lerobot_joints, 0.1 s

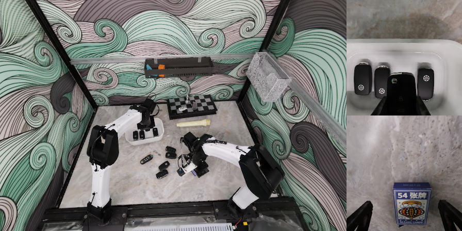R joints 37 92 54 -53 -8 -83, 190 -132 54, -9 10 -99, 87 50 -3, 83. L joints -24 125 103 -52 -12 -33, 460 134 88, 35 8 -94, 18 -98 -2, 33. Camera -108 -21 856, 65 -1 -76, -4 -100 -2
{"right_j1.pos": 36.9, "right_j2.pos": 92.2, "right_j3.pos": 53.9, "right_j4.pos": -52.9, "right_j5.pos": -8.1, "right_j6.pos": -82.7, "right_grip.pos": 89, "left_j1.pos": -23.7, "left_j2.pos": 125.2, "left_j3.pos": 103.2, "left_j4.pos": -51.6, "left_j5.pos": -12.3, "left_j6.pos": -33.1, "left_grip.pos": 35}

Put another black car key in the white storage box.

{"right_j1.pos": 37.6, "right_j2.pos": 95.0, "right_j3.pos": 50.4, "right_j4.pos": -45.0, "right_j5.pos": -8.0, "right_j6.pos": -82.4, "right_grip.pos": 90, "left_j1.pos": -23.9, "left_j2.pos": 127.3, "left_j3.pos": 97.5, "left_j4.pos": -44.2, "left_j5.pos": -12.3, "left_j6.pos": -33.2, "left_grip.pos": 24}
